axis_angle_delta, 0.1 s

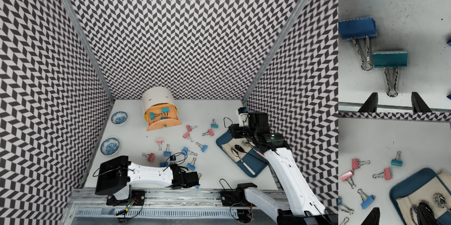R 297 -278 253, 70 7 -72, 10 -100 0, 46. L 93 47 54, 32 2 -95, 8 -100 0, 40. Camera -103 64 880, 63 1 -78, 1 -100 -1

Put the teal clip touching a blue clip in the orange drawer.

right position: 0.0 0.0 0.0; rotation: 0.06 -0.26 -0.96 0.1
left position: 0.2 0.5 0.2; rotation: 0.47 -0.84 0.26 1.5; gripper: 4.1
